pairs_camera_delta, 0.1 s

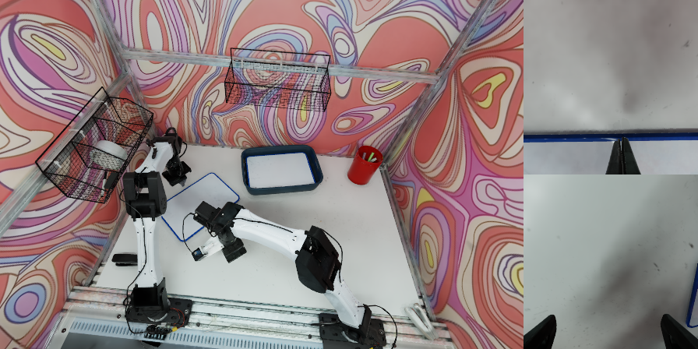R -117 240 825, -11 51 86, -54 -75 38, 90. L -347 40 1041, -2 62 78, 71 -54 45, 0. Camera 881, 3 -63 -78

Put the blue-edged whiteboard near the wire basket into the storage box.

R: position x=+0 y=+0 z=+0 grip=+1 | L: position x=-1 y=+5 z=+17 rotation rx=+1.5 ry=+0.1 rz=+0.0
